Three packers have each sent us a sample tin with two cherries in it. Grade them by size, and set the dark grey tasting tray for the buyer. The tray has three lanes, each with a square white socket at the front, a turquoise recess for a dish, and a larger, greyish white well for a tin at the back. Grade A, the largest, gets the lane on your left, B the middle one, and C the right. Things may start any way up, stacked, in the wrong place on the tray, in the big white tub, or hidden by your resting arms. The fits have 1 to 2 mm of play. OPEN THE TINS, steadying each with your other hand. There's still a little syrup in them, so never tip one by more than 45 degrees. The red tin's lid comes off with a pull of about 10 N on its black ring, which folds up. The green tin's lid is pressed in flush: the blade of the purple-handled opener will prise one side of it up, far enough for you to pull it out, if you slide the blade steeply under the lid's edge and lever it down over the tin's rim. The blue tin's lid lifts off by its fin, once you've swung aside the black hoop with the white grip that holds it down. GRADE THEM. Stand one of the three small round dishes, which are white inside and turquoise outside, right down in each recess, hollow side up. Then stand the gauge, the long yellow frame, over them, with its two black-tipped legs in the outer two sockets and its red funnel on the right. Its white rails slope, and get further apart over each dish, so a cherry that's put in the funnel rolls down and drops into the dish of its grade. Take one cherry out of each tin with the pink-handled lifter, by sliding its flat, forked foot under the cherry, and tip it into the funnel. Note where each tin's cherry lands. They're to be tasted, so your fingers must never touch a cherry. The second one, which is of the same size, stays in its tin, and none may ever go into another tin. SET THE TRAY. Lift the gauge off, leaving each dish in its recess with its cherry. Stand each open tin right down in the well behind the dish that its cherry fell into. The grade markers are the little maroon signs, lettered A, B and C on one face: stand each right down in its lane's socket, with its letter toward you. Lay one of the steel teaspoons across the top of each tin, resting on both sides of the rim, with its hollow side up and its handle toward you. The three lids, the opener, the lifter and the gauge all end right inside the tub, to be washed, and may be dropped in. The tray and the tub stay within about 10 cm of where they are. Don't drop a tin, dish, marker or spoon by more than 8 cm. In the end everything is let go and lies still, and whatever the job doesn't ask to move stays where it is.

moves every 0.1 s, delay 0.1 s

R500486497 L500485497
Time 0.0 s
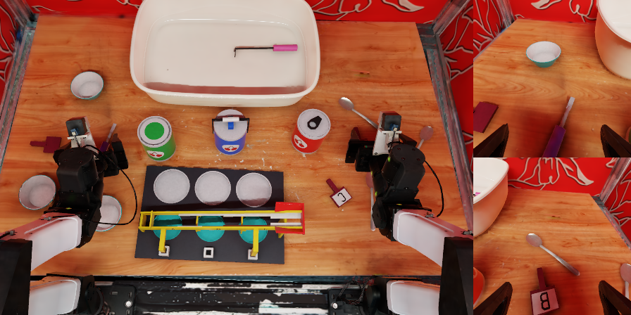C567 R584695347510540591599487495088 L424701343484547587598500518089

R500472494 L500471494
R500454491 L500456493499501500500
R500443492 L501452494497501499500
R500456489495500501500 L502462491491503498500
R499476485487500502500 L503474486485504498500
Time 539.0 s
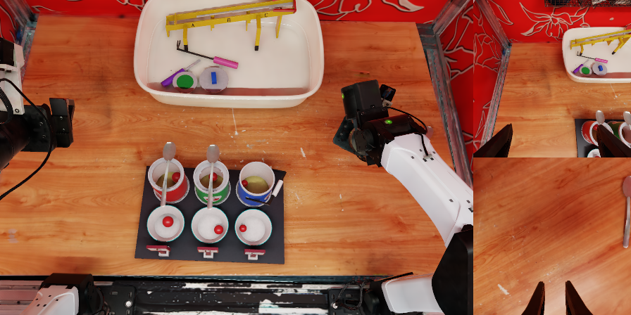C567 R574693341524588541588498452019 L428631326502565576600500498081

R530500504504500500500
R527499504504499500500
R529499504505499500500
R537502504504500500500
R531501503504500500500
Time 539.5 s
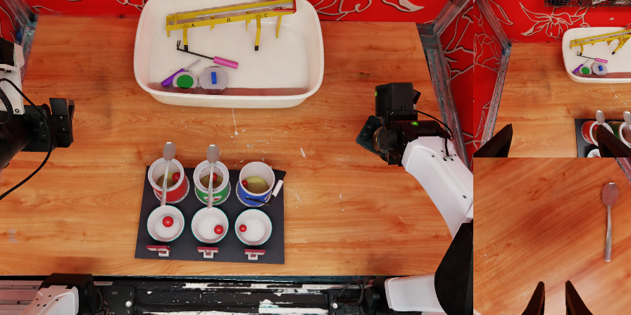C567 R586696342525588540586499448019 L428631326502565576600500498081

R528501504504499500500
R529505504504499500500
R534508503503500499500
R530508502
R522510504502497499500
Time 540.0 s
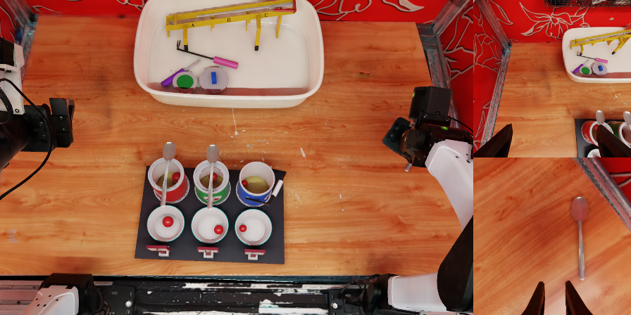C567 R603698341528587540581500442019 L428631326502565576600500498081

R518510504502496500500
R516510505502496500500
R515510504502496500500
R512508504502496499500
R509507504501496499500
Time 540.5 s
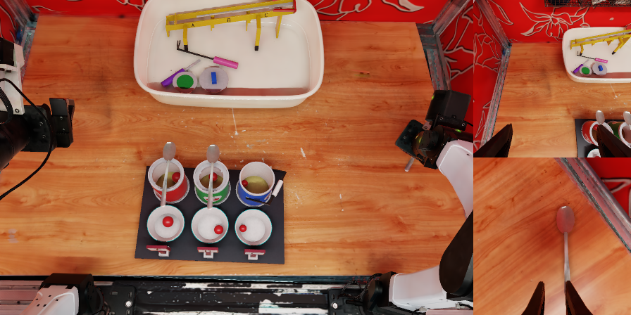C567 R611701342528587540582500442019 L428631326502565576600500498081

R508506504501497499500
R508505503502497500500
R508503503502498500500
R509503504503498500500
R505503503502498500500
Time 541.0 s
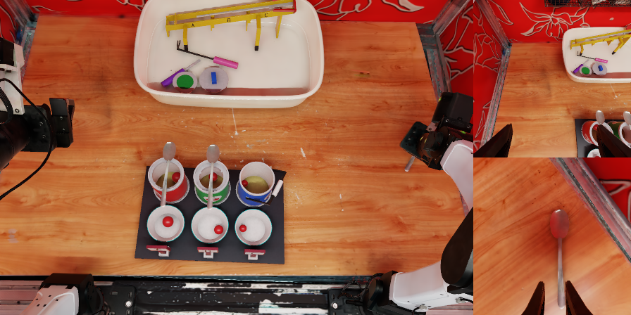C567 R614703342528588540582500443019 L428631326502565576600500498081

R503502503502498499500
R501500503502498499500
R501499503502498499500
R501500502
R501500502
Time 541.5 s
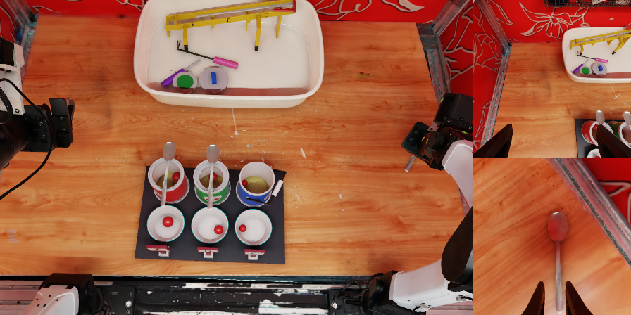C567 R615704343528587540582500443019 L428631326502565576600500498081

hold
hold
hold
hold
hold
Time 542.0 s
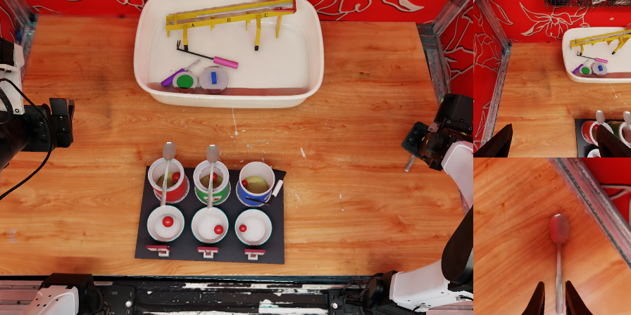C567 R615704343527587541583500445019 L428631326502565576600500498081

hold
R506507504500501500508
R511512507500501500508
R514516510500502500505
R512513510
R508503510
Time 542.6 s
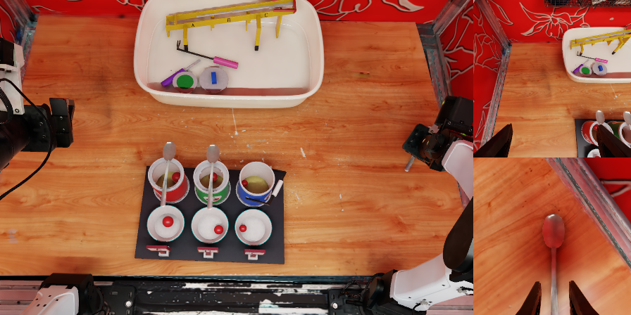C567 R618709343527588539582500443027 L428631326502565576600500498081

R505496510503500499500
R503493509503500499500
R503494508
R504498509
R505502511
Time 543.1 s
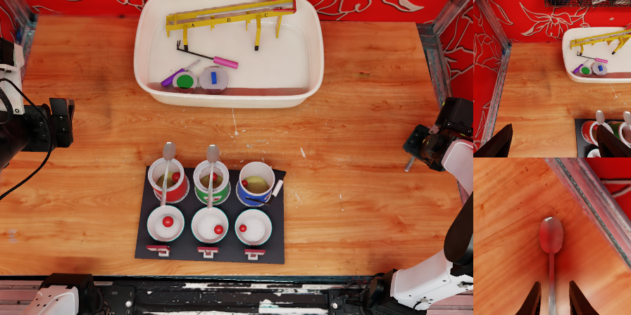C567 R619710344528587540582500443027 L428631326502565576600500498081

R505504511
R505505510
R504501509
R504500509
R504501509
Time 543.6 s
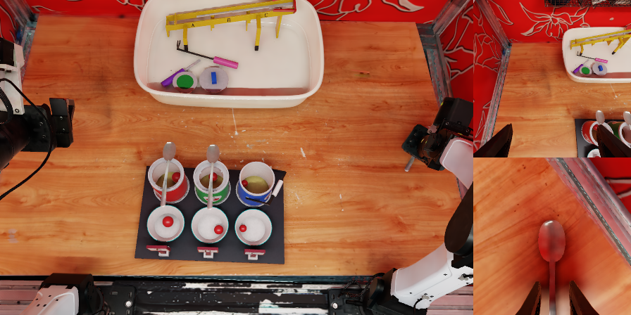C567 R620713346527588539582500443027 L428631326502565576600500498081

R504503508
R503503506
R502502504
R501503502
R501503501
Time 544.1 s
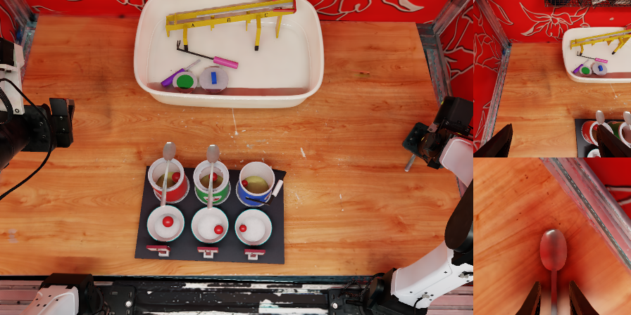C567 R621713348528586542582501443027 L428631326502565576600500498081

R501503501
R500503501
R500503500
R500503499
R499503498
R499503498
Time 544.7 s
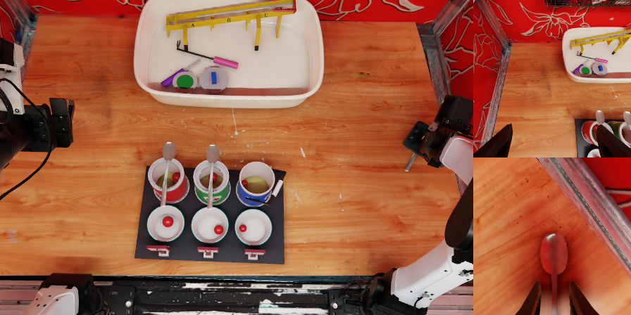C567 R621713349529586542582501443027 L428631326502565576600500498081

R499502498
R499502498
R499502498
R499502497
R499502497
R499502497499500501473
R499502497499500500473
R498503497499500500489
R498502497499500500494
R499502497499500500494
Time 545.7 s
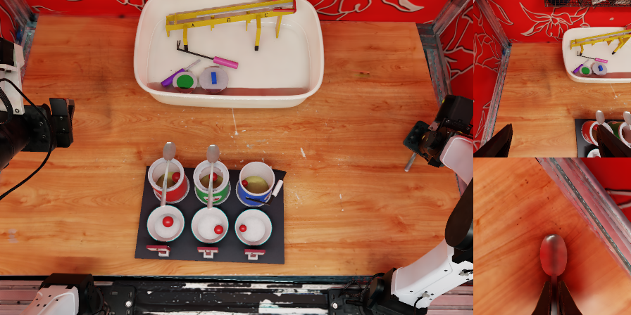C567 R622713349529586542582501443006 L428631326502565576600500498081

R499502497499500500494
R498489497499499500494
R497476496499498500494
R483462490499493500494
R469448487501488500494
R462444489504487499494
R458449492506487498494
R459461490504489499494
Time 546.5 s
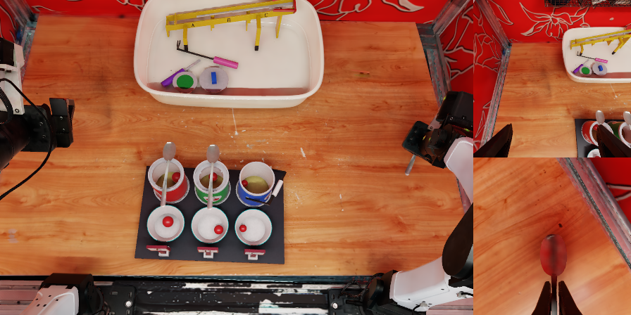C567 R613703344524588541587500450006 L428631326502565576600500498081

R473475492503493499494
R474475493503494499494
R470473494505494499494
R463467493506493499494
R474470496507496498494
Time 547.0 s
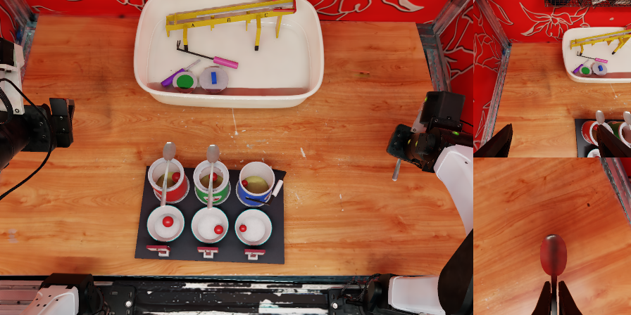C567 R601698339518590541592500460006 L428631326502565576600500498081

R476471495507498498494
R474473494506498498494
R465471492506496499494
R476473495507498499494
R476473495507499499494
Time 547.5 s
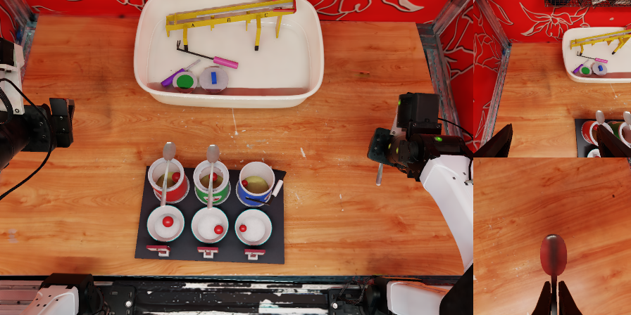C567 R586692335513590542595500470006 L428631326502565576600500498081

R474472495507498499494
R464470495508496499494
R475470499509498500494
R476468501509499500494
R472466502510499500494
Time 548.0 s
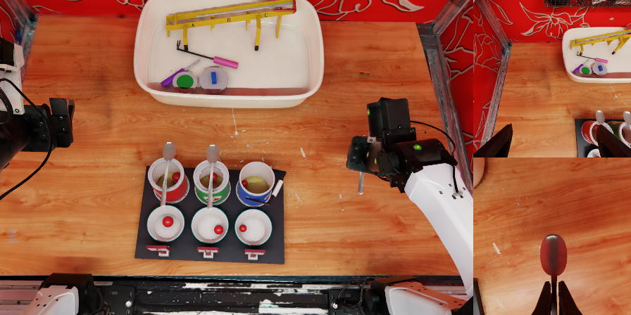C567 R573689329510591541598499479006 L428631326502565576600500498081

R463464500510497500494
R473467502510499501494
R475468502510500502494
R471469501510500502494
R462468500510498502494
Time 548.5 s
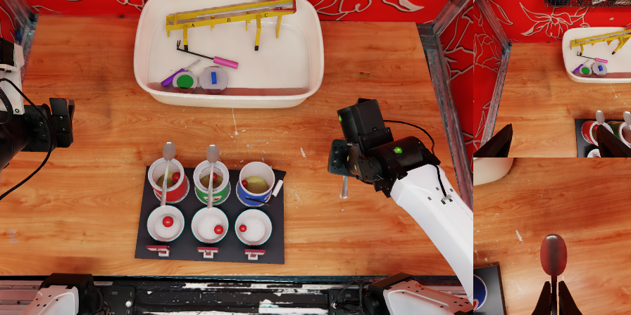C567 R561685326508591541599498485006 L428631326502565576600500498081

R471471503510499503494
R473474503509500502494
R469478502508499502494
R459476500508497502494
R469477504508499503494
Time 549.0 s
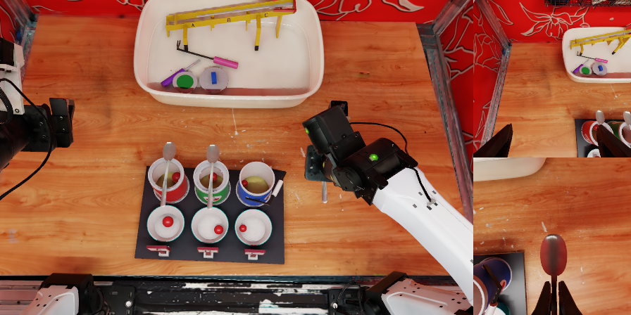C567 R547681323505590543600498494006 L428631326502565576600500498081

R470478504508501503494
R467480504508502503494
R457481501508500503494
R468481504508501504494
R470484504508503504494
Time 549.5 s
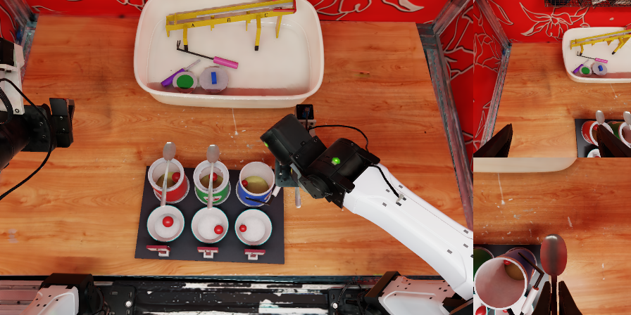C567 R533680321503590544600497499006 L428631326502565576600500498081

R467487504508505504494
R459490503508504504494
R467489505507504504494
R477494507507504505494
R483496509508504505494
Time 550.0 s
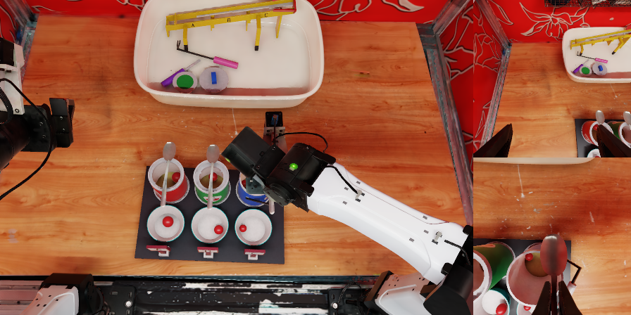C567 R520683318504590543600496500006 L428631326502565576600500498081

R482499509508503505494
R482501508508503505494
R486500508508503505494
R489495508508502505494
R491490509508502505494
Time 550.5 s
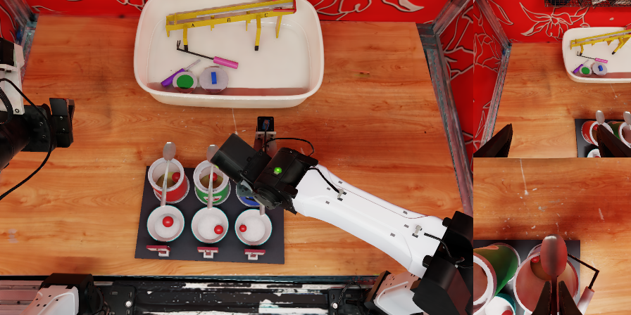C567 R517688318504590544600497498006 L428631326502565576600500498081

R492488510508502504494
R493488509507502504494
R493492508507501504494
R493495508507501504494
R494498507506501503494
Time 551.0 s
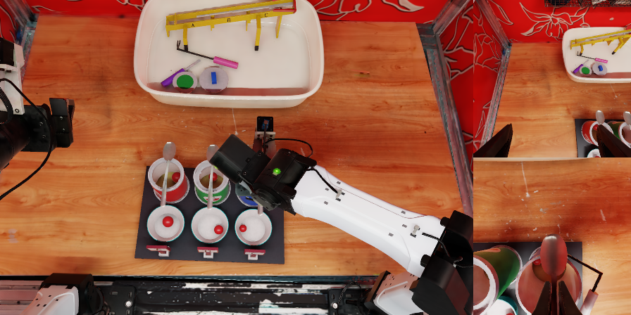C567 R516688319503589545600498497006 L428631326502565576600500498081

R495500506505501503494
R495498506505501503494
R496500506505501503494
R496502504504501502494
R497501503503500502494
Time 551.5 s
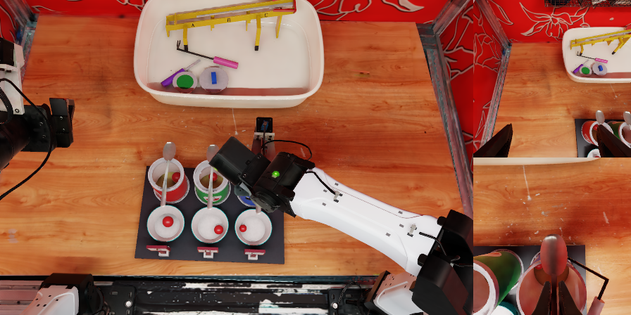C567 R515689320503588548600499496006 L428631326502565576600500498081

R497501501
R497501500
R498500500
R498500499
R498500499
R498500499
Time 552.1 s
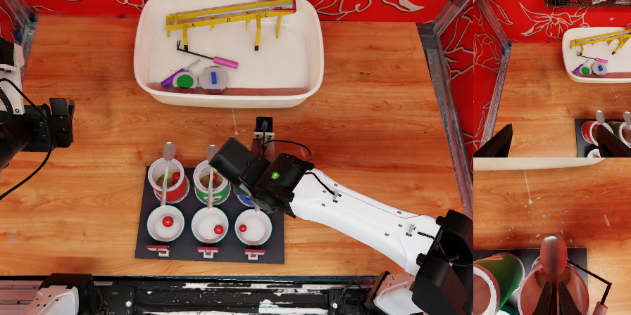C567 R515690321502587550600500496006 L428631326502565576600500498081

R499500498
R499500498
hold
R499500498
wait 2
R500500498499500500514
R499500498499500500514
R499500499499500500511
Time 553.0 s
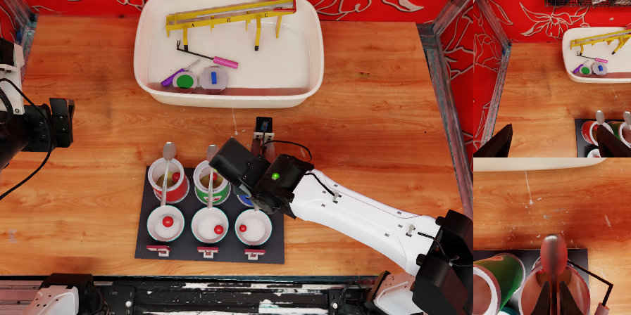C567 R515690321501587549600500497013 L428631326502565576600500498081

R500497503
R501496505
R501496505
R501483497
R500471490
R505458483500505501500
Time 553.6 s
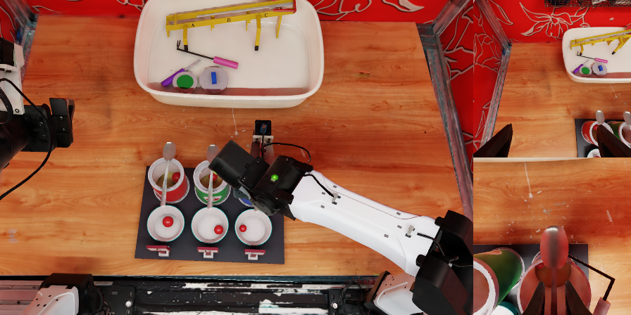C567 R515690319502588547600500497019 L428631326502565576600500498081

R512449478497510501500
R530458485495514501500
R544472490492516500500
R550487492491516499500
R551495497490515500500
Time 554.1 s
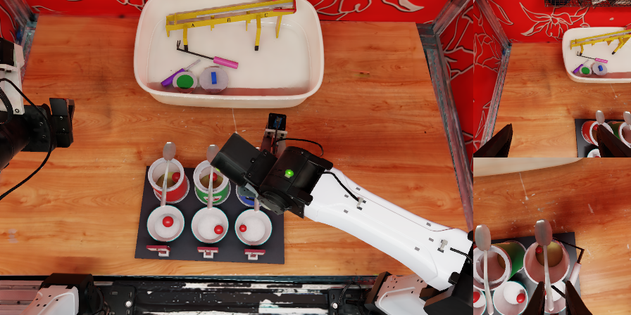C567 R520676314505590543599501485019 L428631326502565576600500498081

R547499499491514502500
R545502500491512502500
R533503498493508502500
R526502497494505502500
R522501497495504502500
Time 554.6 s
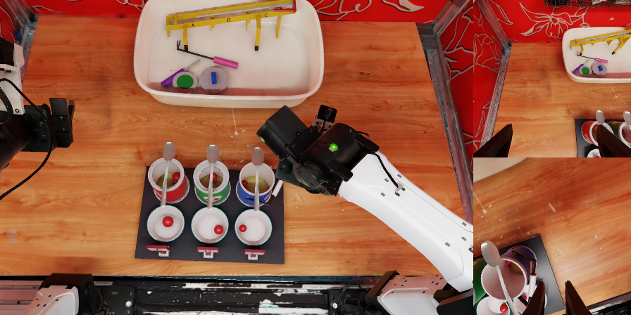C567 R537676316512594532594500465019 L428631326502565576600500498081

R521500497495503502500
R520499498496503502500
R517499496496502501500
R514499496497501501500
R512499496497501501500
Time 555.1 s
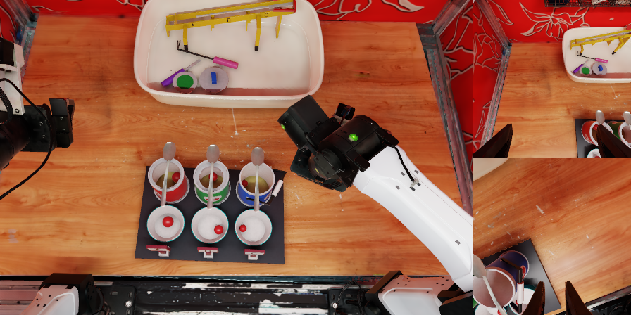C567 R544677317511596527591501459019 L428631326502565576600500498081

R512499496
R512499496498501501500
R511499496
R508499496
R506499496
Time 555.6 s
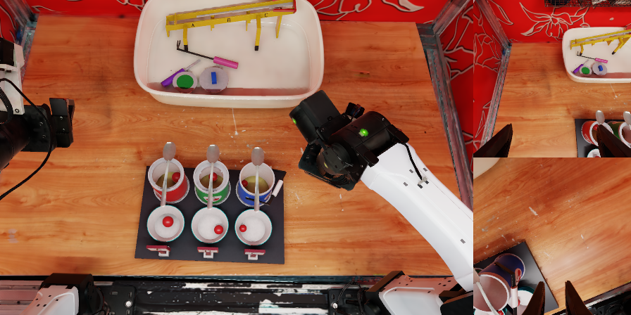C567 R547677318511596524590501456019 L428631326502565576600500498081

R504499496
R504499496
R504498496
R503498496
R503498497
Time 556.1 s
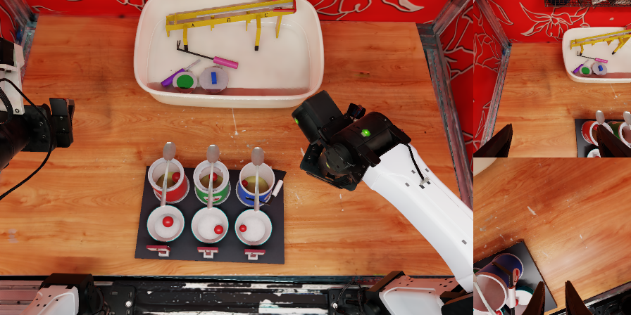C567 R548677317511596524590501457019 L428631326502565576600500498081

R502499498
hold
hold
hold
hold
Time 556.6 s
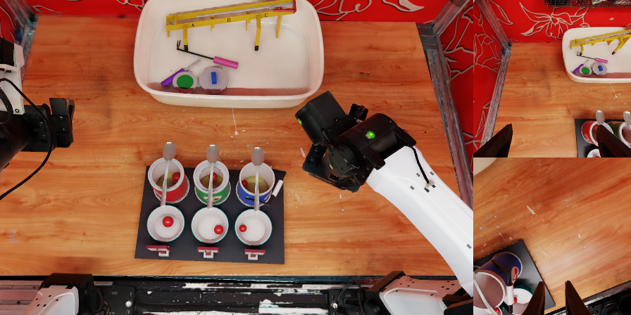C567 R549676317510596524590501457019 L428631326502565576600500498081

hold
hold
hold
hold
hold
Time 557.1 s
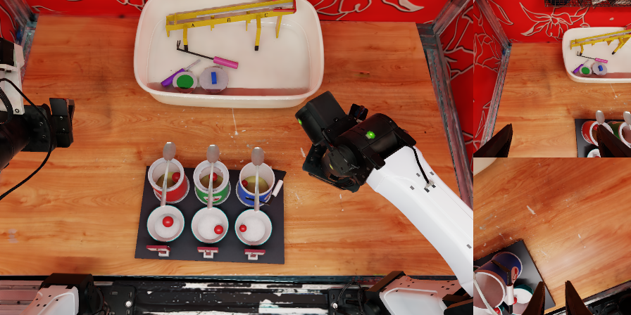C567 R549676317510596524590501457019 L428631326502565576600500498081

hold
hold
hold
hold
hold
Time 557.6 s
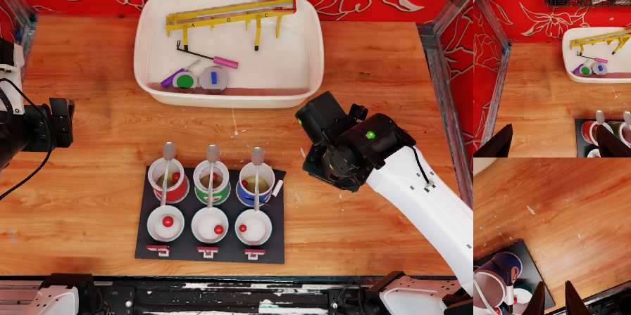C567 R549676317510596524590501457019 L428631326502565576600500498081

done
